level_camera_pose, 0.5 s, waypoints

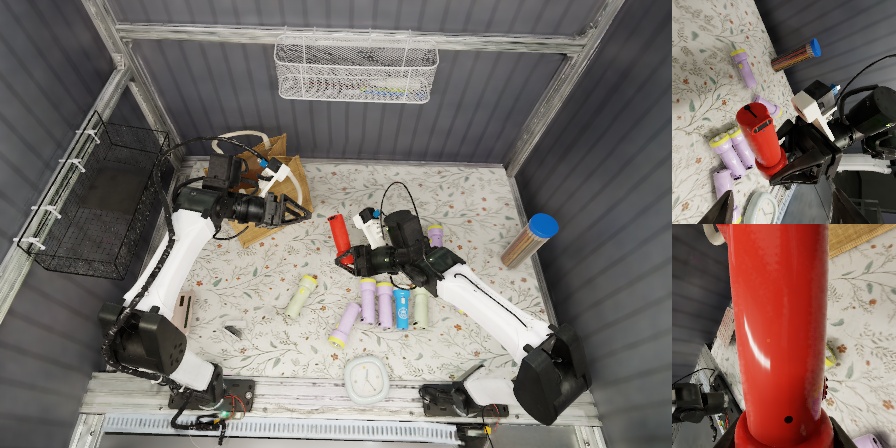R 27 761 369, -78 57 24, 62 66 43, 45. L -76 661 428, 92 39 8, 39 -83 -40, 58. Camera 968, 0 85 53, 100 0 0
R507690342422557524562566543045 L481665357592539508539417460058

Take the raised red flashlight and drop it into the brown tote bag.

R506684340415547524552567554000 L484669354594534502532413462059
